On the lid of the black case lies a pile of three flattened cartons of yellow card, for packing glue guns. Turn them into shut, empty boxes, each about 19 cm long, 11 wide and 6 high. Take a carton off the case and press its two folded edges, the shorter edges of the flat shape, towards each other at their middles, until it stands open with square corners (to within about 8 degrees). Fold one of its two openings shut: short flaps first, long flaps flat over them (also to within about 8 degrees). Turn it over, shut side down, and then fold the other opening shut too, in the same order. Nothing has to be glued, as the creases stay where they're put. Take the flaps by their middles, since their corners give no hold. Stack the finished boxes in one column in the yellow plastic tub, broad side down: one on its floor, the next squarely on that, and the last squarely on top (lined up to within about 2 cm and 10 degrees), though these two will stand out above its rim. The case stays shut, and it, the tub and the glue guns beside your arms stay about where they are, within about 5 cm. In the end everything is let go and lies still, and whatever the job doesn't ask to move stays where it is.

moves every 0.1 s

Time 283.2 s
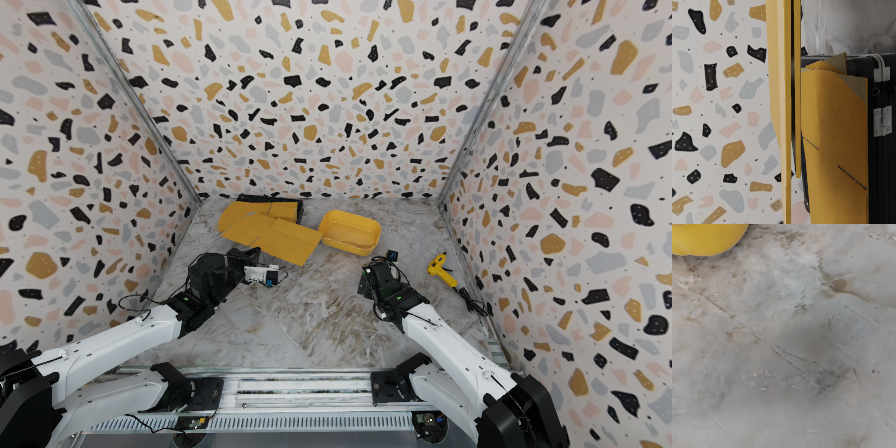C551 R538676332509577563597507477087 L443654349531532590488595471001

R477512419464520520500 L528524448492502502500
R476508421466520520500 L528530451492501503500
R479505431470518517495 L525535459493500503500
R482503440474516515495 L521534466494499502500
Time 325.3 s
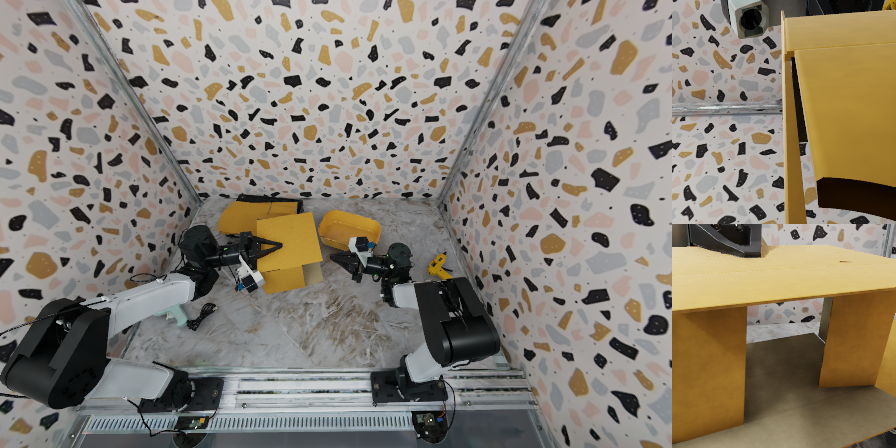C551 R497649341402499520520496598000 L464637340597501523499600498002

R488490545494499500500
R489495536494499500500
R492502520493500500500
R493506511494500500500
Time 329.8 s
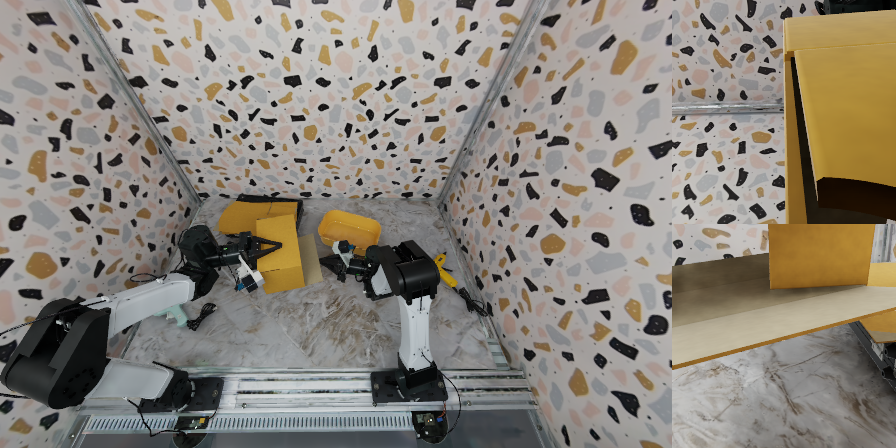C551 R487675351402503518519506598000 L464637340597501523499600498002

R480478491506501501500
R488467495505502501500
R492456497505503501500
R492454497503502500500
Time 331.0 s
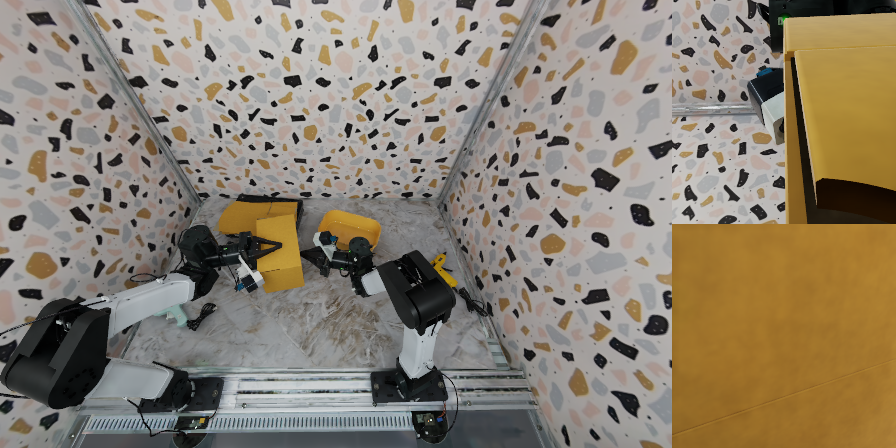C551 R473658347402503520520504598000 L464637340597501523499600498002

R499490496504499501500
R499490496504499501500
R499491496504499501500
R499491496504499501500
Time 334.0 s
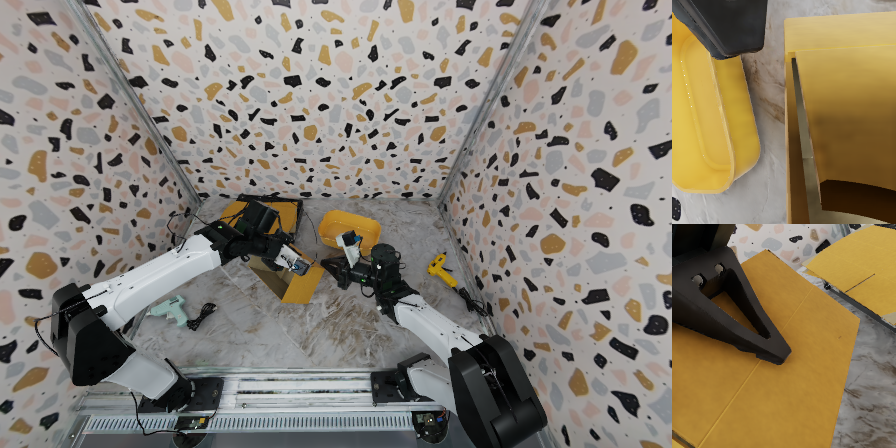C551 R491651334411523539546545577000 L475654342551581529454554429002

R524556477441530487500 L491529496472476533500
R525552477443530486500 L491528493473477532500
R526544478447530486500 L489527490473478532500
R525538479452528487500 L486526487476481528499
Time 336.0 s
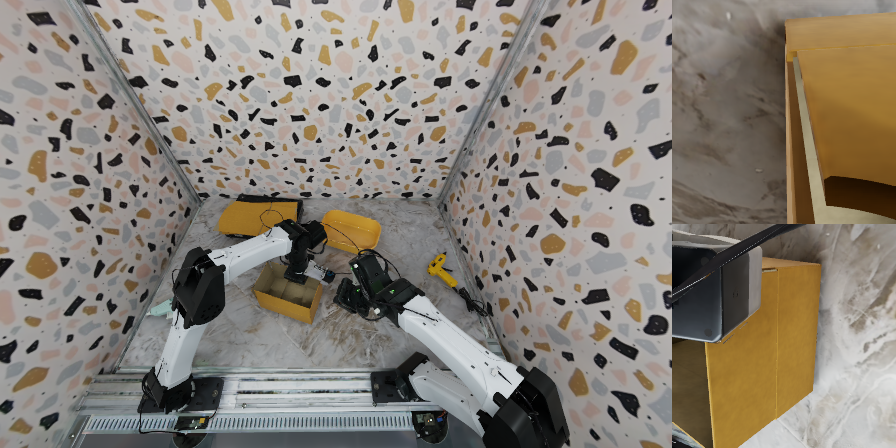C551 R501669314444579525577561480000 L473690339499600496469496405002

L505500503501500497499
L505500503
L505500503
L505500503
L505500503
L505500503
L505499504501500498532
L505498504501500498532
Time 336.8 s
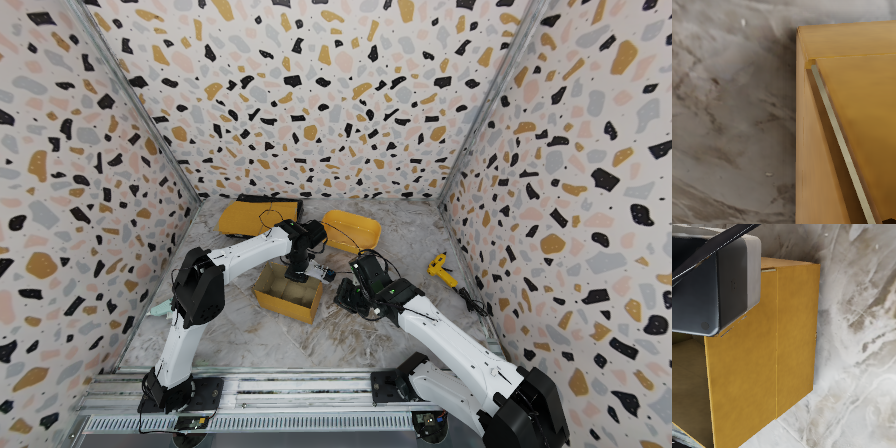C551 R501669314444579525577561480000 L476690341503600499470500405022

L503494502500500499521
L493490496497501503500
L490474495495501503500
L489461495495501502500
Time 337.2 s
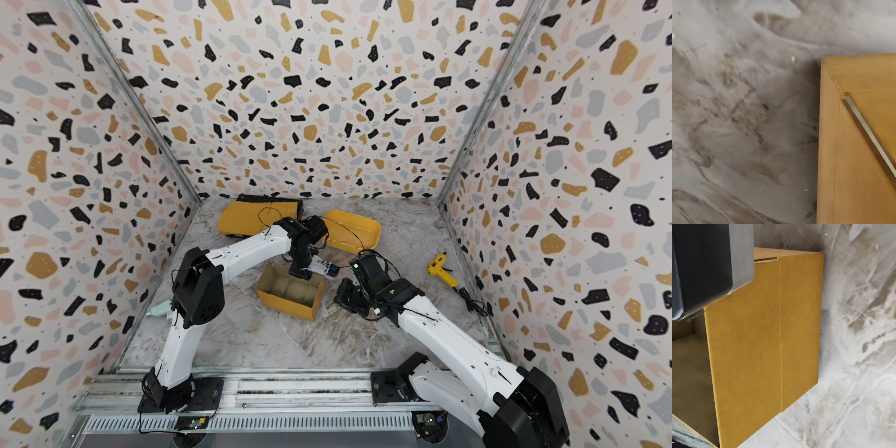C551 R501669315444579525577561480000 L480685344511599502469505405032

L484447492493500501500
L478442487491500502500
L468447482488497504500
L461456479486494505500
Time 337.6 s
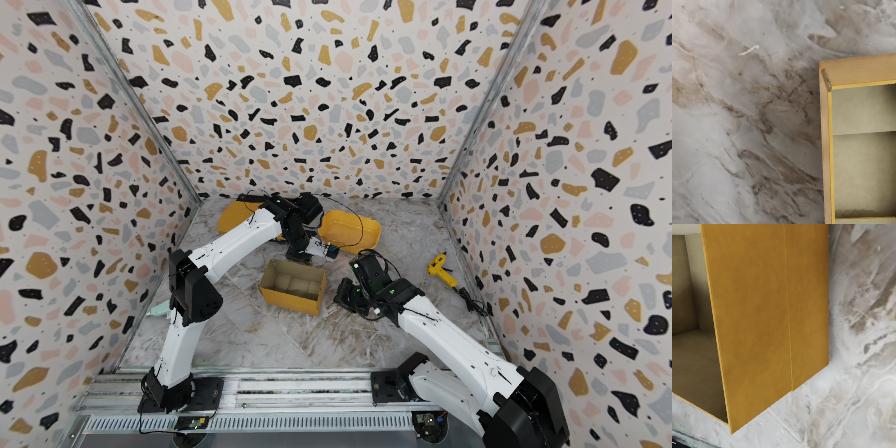C551 R501669315444579525577561480000 L481667348521598504472510405032

L448474474479484506500
L440482472475474505500
L432484471471462501468
L429483469469454498468
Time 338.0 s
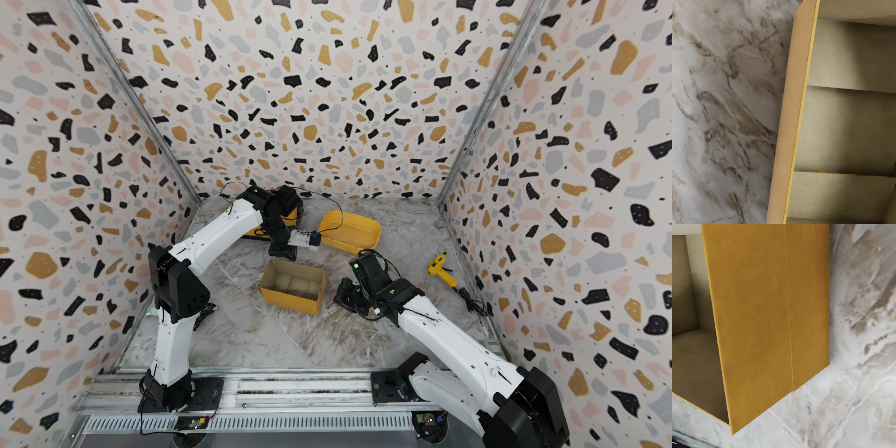C551 R501669315444579525577561480000 L466665346525596491498491400007

L430483469468449496488
L435484472468447494500
L442490475468447493500
L447495477467448493500
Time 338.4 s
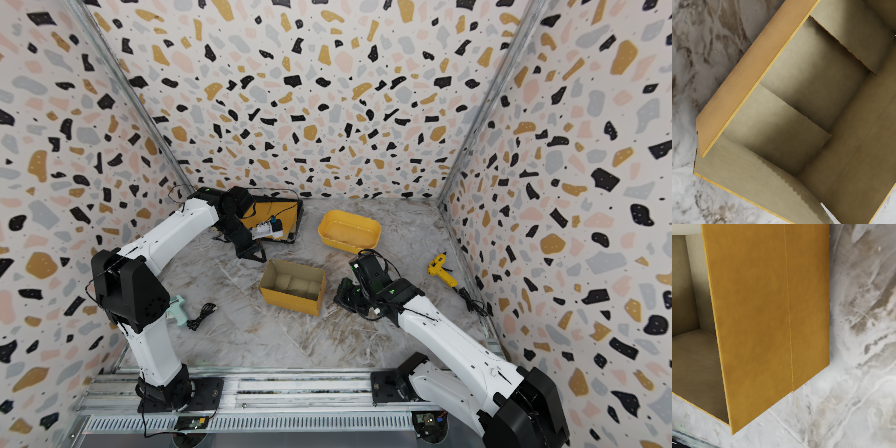C551 R501669315444579525577561480000 L444663342542589484546463419000

L456504482469451493500
L464511486470455493500
L476512488475464495500
L484508490479472496500
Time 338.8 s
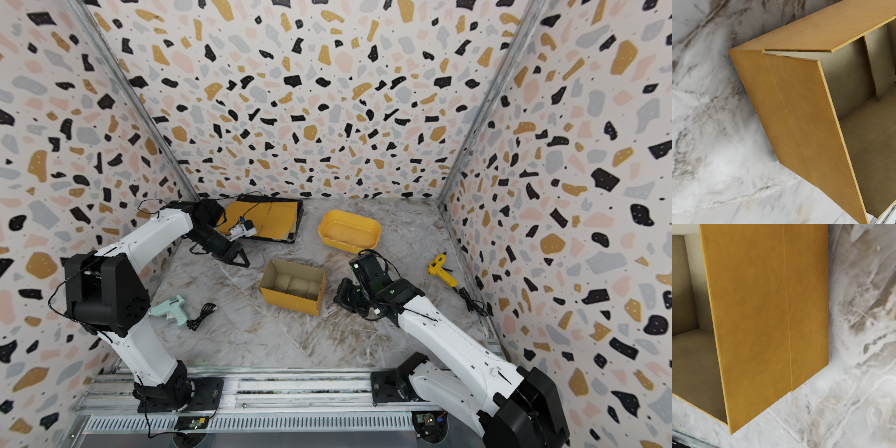C551 R501669315444579525577561480000 L432669342557581487570443457000

L493500489485483498500
L497494486489491499500
L498492484491495501500
L497492482491497502500
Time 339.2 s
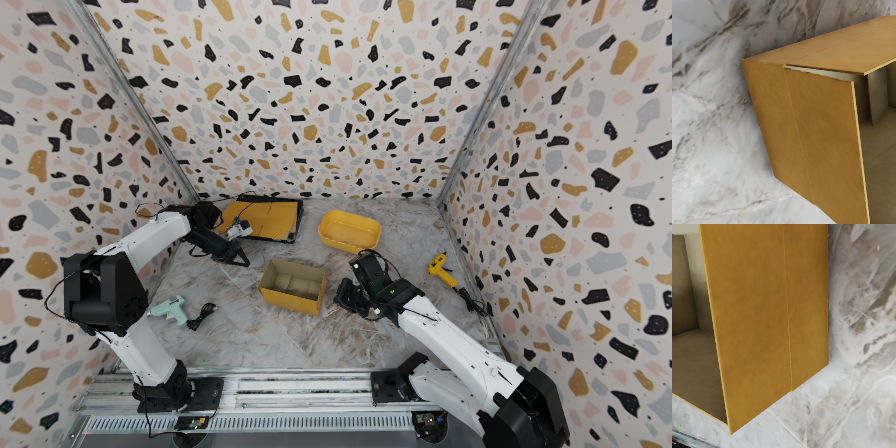C551 R501669315444579525577561480000 L432670343561578490572440466000

L496492481491498502500
L496492480491499502500
L496493481492500502500
L497495482492500502500
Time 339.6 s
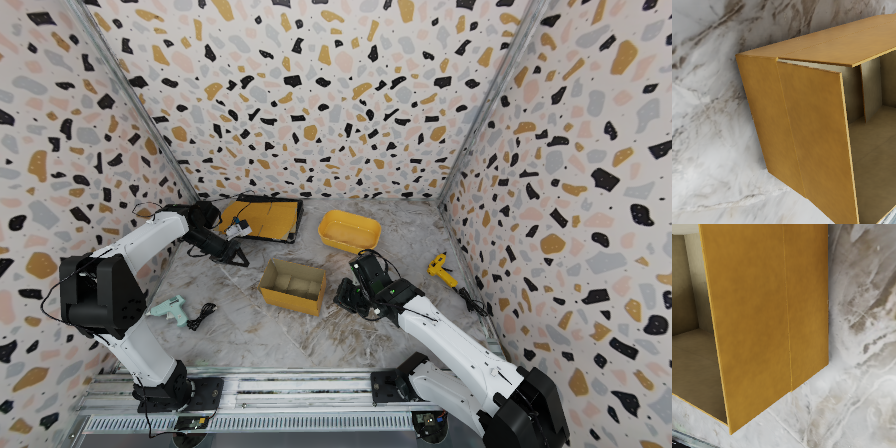C551 R501669315444579525577561480000 L432669342561578490572439467000

L497498485492500502500
L497500489494500502500
L497501492496500502500
L498501496
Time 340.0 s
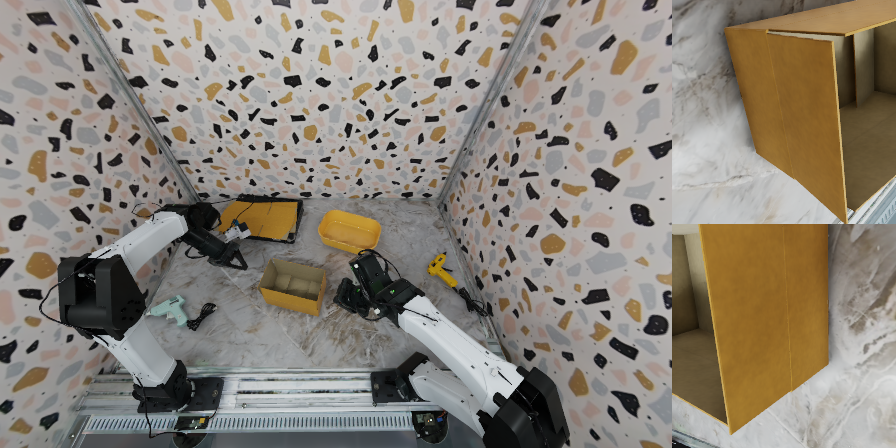C551 R501669315444579525577561480000 L432668339561578486573438471000

L498501499
L498501500
hold
hold
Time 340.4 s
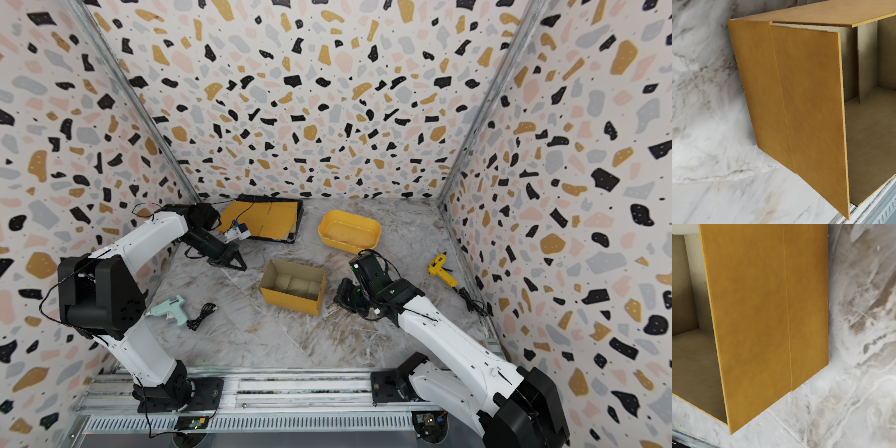C551 R501669315444579525577561480000 L431668338560578485573438472000

hold
hold
R501507506 L504508502
R502514512 L508516503
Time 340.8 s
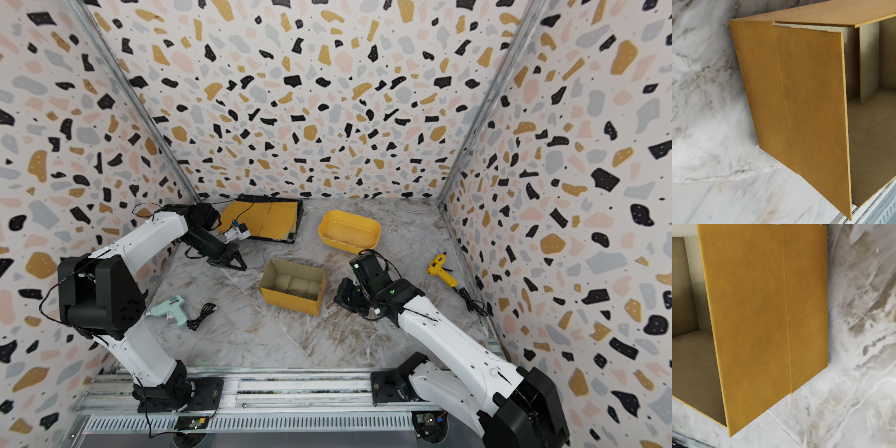C551 R502670316444579526577561479000 L431669338560579485574439472000

R503523519 L512525503
R500528523 L516530503
R494521519501497501500 L518525503
R488511514502496502500 L518520503
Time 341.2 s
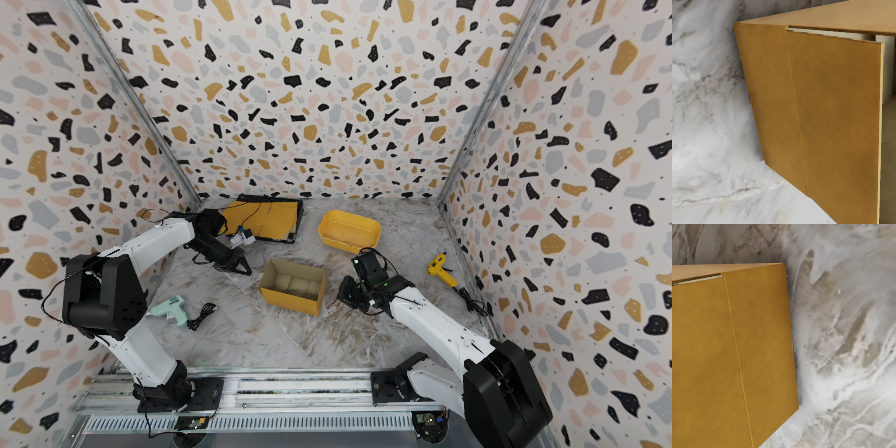C551 R504678321447581525578558475000 L434674338560579485574439472000

R477501511503496503500 L523513502
R470499510502497503500 L529510498
R462498511501498502500 L536508495
R459494516 L539505493
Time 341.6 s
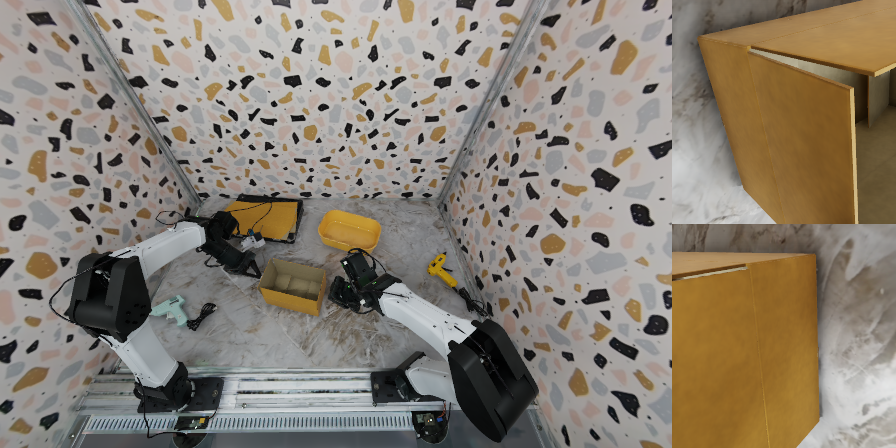C551 R496681322445581522578559479000 L442678336559579484574439472000

R459497520503502502500 L538509494
R462504519503502502500 L536513496501498498500
R470516516502503502500 L530523498501498498500
R476523514502503502500 L524529501501498498500
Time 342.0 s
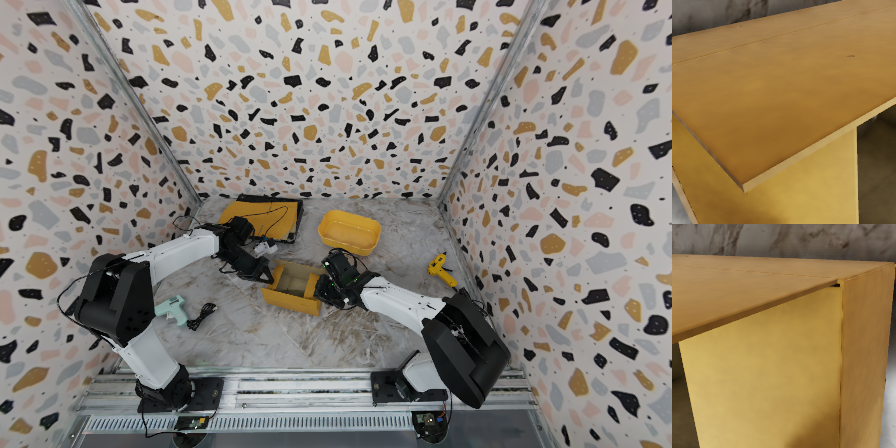C551 R487684324445581522578559480000 L451681333558580483575440472000

R483516512502503502500 L517525503502498498500
R489511508502502502500 L513520504
R494495504 L509504505
R496484501 L507490504
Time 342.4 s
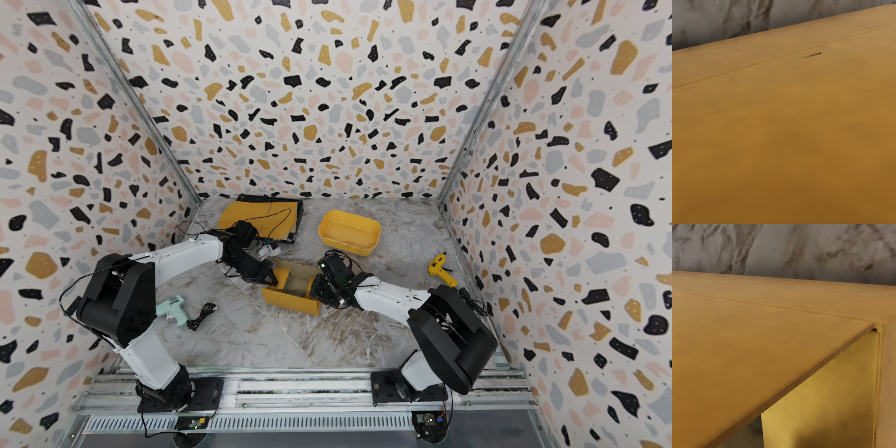C551 R483687327444579525577561480000 L454684333559579486575439473000

R497466500 L507470503
R496447500 L507452504
R493442496 L509447507
R493451489 L511451507
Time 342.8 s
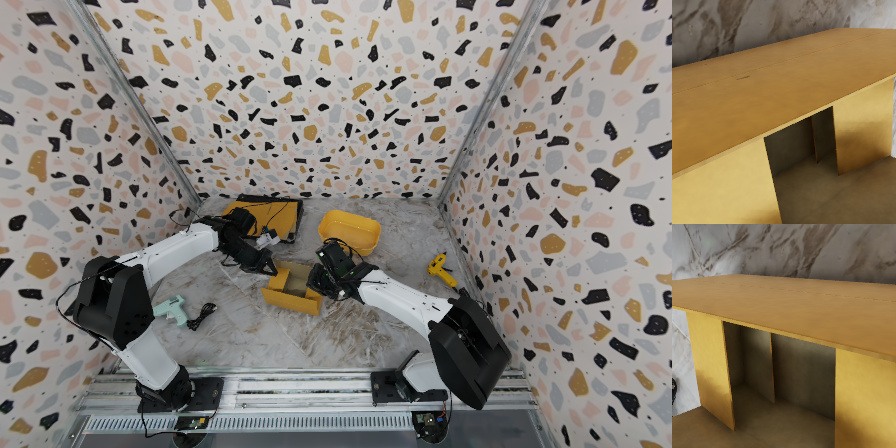C551 R481672329442576528575564482000 L455671337560579489574439471000

R489472474496500497500 L517469515497502500500
R485486464495501496500 L523485522496502501500
R478494457496501496500 L531503534494502501500
R473496456498503498500 L535515538493501502500
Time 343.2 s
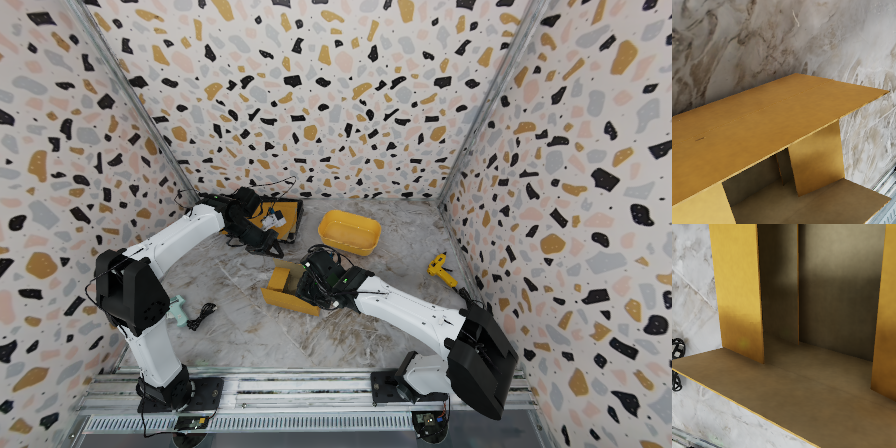C551 R474667316443579523577561483000 L462662348561579489573439469000

R471502467499504499500 L537522533494501502500
R471508478500506500500 L536524524495500501500
R475514494500507500500 L532526510496500501500
R476519504500506500500 L529528504497500501500
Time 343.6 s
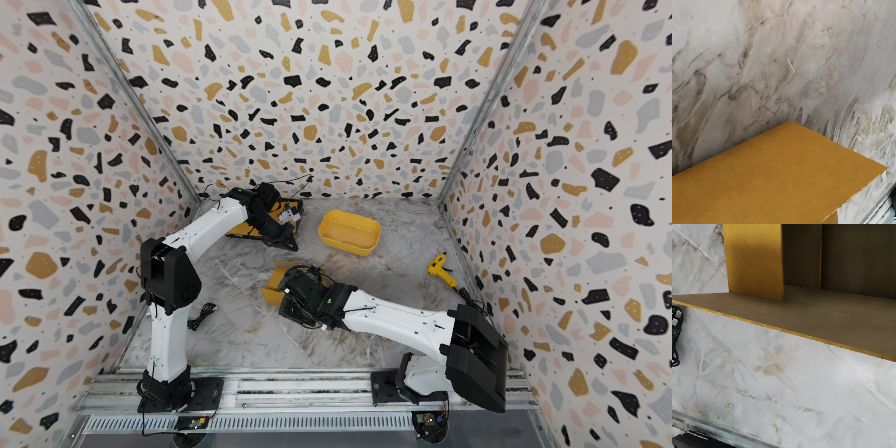C551 R466670307444580523578560483000 L471667355560579486574439472000

R484514507500505500500 L520523503
R489505506501504501500 L514518505
R492498504502503502500 L509516506
R494498502 L507516505
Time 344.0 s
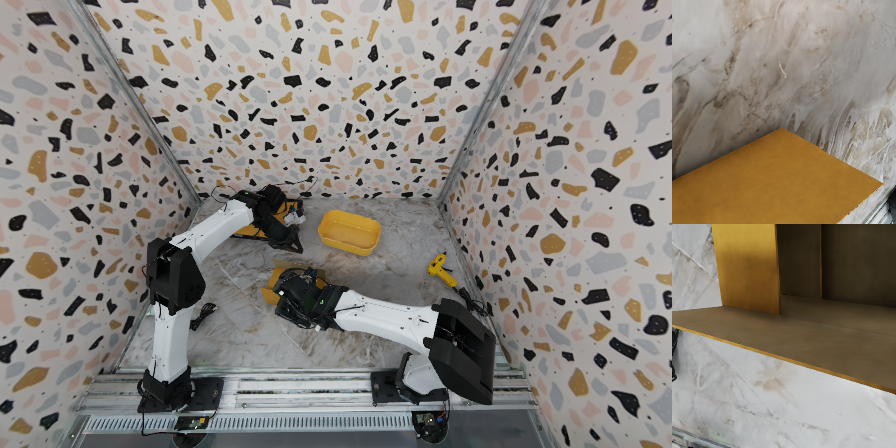C551 R464673309445579525577560480000 L474668355560579486574438472000

R495499502 L507516505
R496500501 L507516504
R497500501 L505514503
R497501501 L503509502
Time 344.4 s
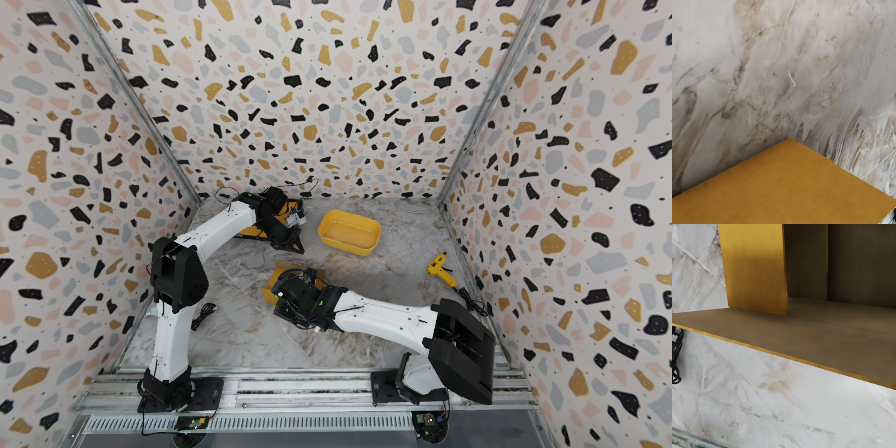C551 R463673309444579526577561480000 L475671356560579486574439472000

R498500501 L502503501
R498499501
R498497500
R498497500
R498497500
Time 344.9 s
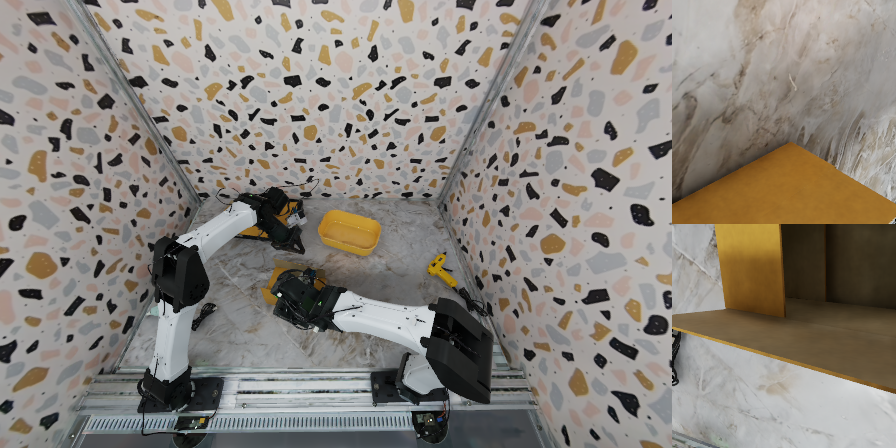C551 R463673309445579526577560480000 L475672356560579486574439472000

R499498501
hold
hold
hold
R499507503 L501507496
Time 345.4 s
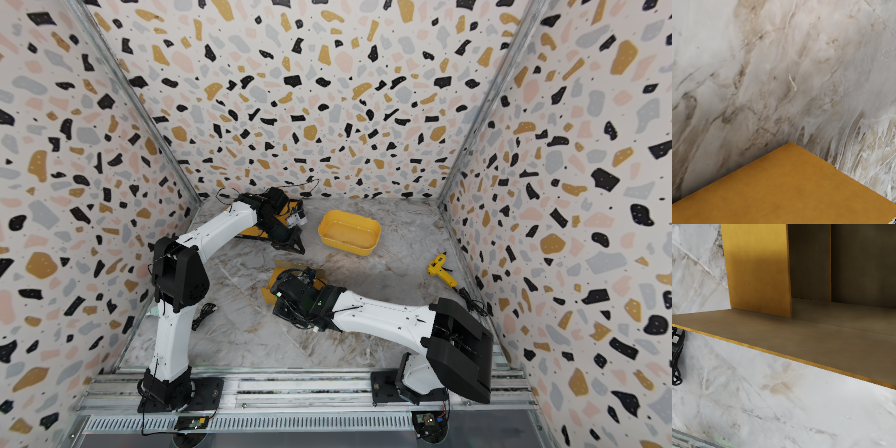C551 R463673309444579526577561480000 L475672356560579486574439472000

R497513507 L502513492
R499517517 L500516482
R502518525 L499509475
R507514532 L496495472504500498500
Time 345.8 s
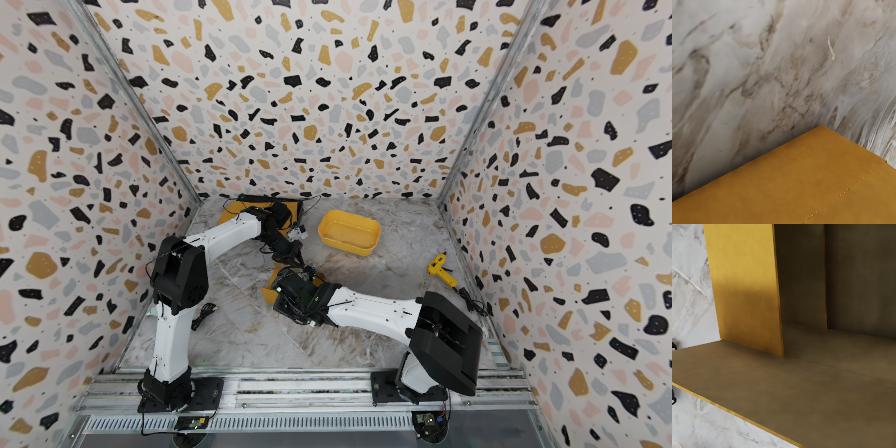C551 R462677315446580527577560478000 L474683348557580479576440476000

R509511533500497500500 L495483474508499496500
R508512528500495501500 L494485479509499495500
R508515526501495501500 L492495479507499496500
R507520519501495501500 L493506485505499497500
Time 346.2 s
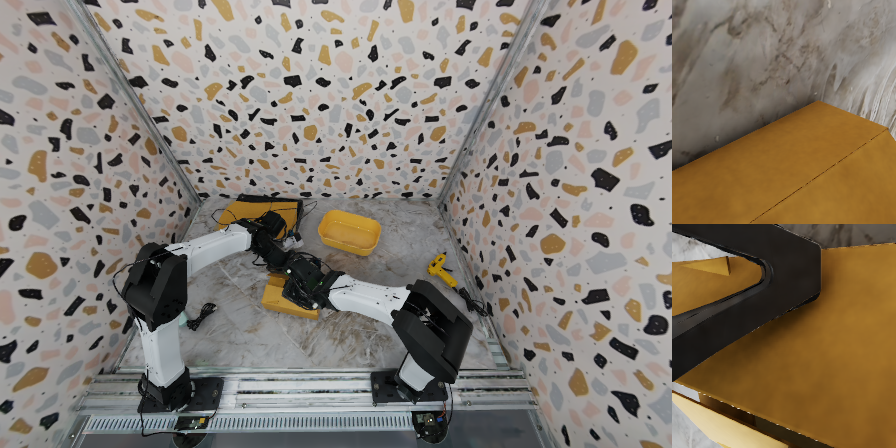C551 R465681324446580527577560477000 L472683340558579483575439473000

R506524512501495501500 L493513488503499498500
R505523503500495500500 L496510495503500498500
R505522498499496500500 L497506497
R504516496499497500500 L497507497
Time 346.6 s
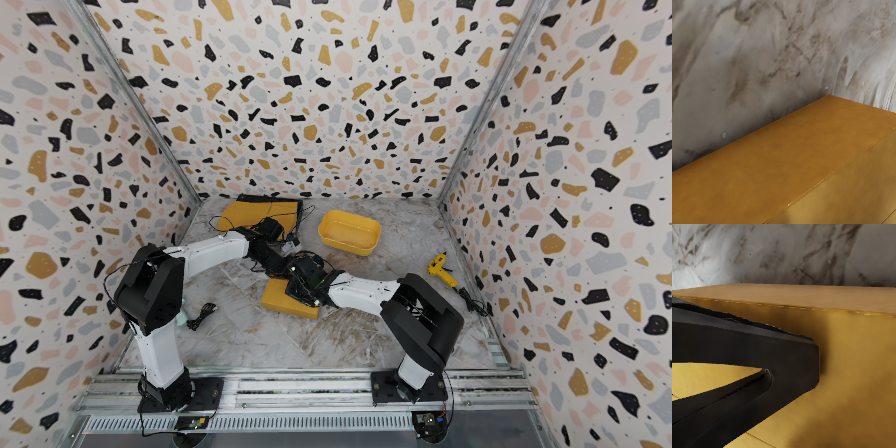C551 R466686328444578527576561479000 L471686338561578485573438472000

R505514496 L496508496
R506504495498498498500 L495498496
R507495494498498498500 L495489496
R513486494498498497500 L490480498
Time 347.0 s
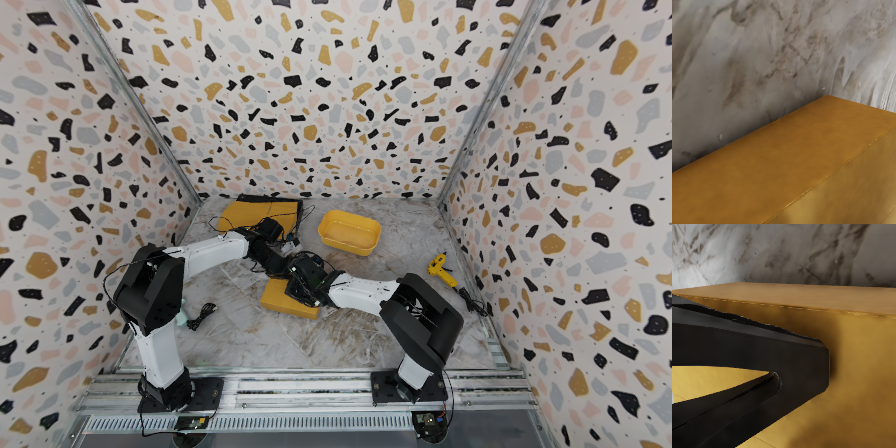C551 R466686328444578527576562479000 L471686338561578485573437472000

R518477494498498497500 L485471499501500502500
R528475496502498496514 L475470504507498502514
R535479497505498494507 L468470509514496501507
R547493497510498486514 L457477514526492502513
